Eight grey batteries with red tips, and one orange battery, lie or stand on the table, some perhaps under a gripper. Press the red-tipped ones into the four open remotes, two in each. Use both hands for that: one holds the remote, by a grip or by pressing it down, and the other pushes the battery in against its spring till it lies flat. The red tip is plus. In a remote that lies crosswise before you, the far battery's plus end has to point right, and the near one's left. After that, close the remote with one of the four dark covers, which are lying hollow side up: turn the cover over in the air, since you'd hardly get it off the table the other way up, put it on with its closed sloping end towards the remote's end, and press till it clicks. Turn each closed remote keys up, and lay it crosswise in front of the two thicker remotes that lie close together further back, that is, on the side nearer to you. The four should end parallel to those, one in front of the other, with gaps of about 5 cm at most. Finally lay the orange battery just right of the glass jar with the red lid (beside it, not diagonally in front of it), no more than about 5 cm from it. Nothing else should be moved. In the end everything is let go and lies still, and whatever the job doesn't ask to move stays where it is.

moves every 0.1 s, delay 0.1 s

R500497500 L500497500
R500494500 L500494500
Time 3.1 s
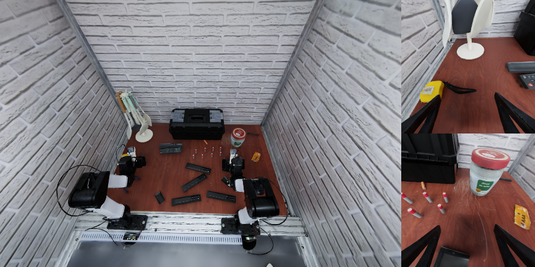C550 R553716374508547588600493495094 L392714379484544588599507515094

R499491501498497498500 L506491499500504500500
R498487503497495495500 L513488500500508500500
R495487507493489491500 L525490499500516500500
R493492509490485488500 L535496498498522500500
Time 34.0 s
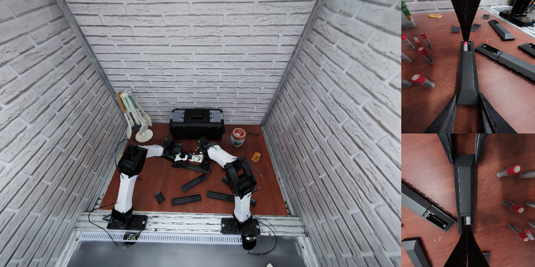C550 R505721359484599507530498595000 L479730367583550475473497404040

R499504498
R498502498
R499502498
R499502497
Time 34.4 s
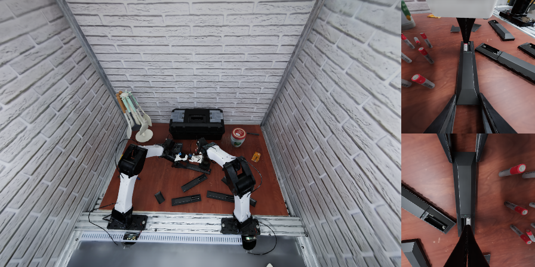C550 R505722360485599507530498595000 L479730367583550475473497404040

R499502497
R499502497
R499502497
R499502497
R500502497
R501502498
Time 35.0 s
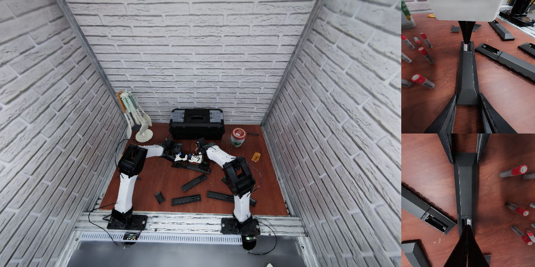C550 R505723359485599507530498595000 L479730367583550475473497404040

hold
hold
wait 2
R500495500501500500540
R500490500501500500540
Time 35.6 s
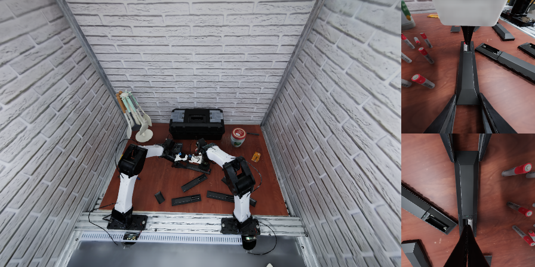C550 R505723359486599506530498595007 L479730367583550475473497404040

R499480505501502503528
R497469511502504506500
R495464524504507513500
R493463534506510520500
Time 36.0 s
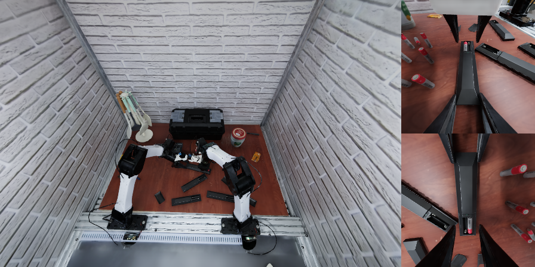C550 R505721360485599507531498595041 L479730367583550475473497404040

R496466538507512524500
R495467541508511526500
R493465543510510527500
R492464544512509528500
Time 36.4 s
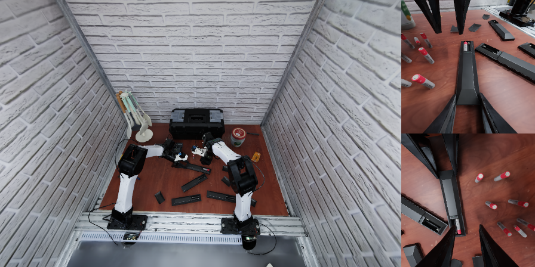C550 R506716369470595512544502590041 L479730367583550475473497404040

R495466544513508528500
R498468542514507528500
R503473538514506527500
R506477534514505526500
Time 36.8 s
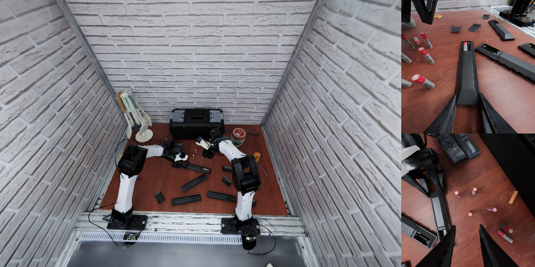C550 R508711381452584525553505585041 L479730367583550475473497404040

R508480532515503525500
R509481531516502525500
R512486528517501524500
R514491525517500523500
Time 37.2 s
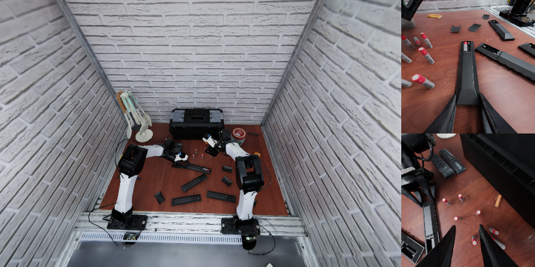C550 R513711388438570536557509581041 L479730367583550475473497404040

R516497520517499522500
R518498518518498521500
R519500514520497519500
R521500512521497518500
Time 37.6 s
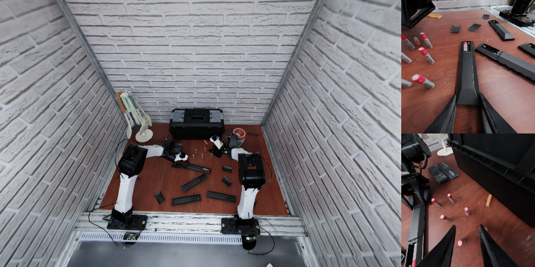C550 R520717392428554544559512580041 L479730367583550475473497404040

R521502508522496517500
R519501505522495515500
R513494504520495511500
R503490507518495508500
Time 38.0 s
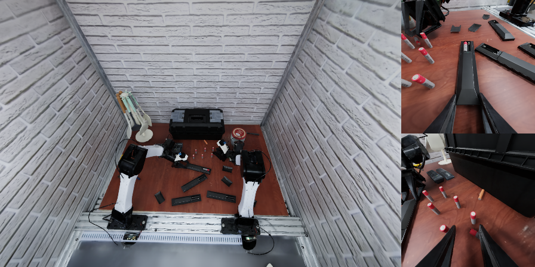C550 R528725393422538551558512580041 L479730367583550475473497404040

R495489510517495506500
R495490509513495505500
R493491508509496503500
R492487509508497502500
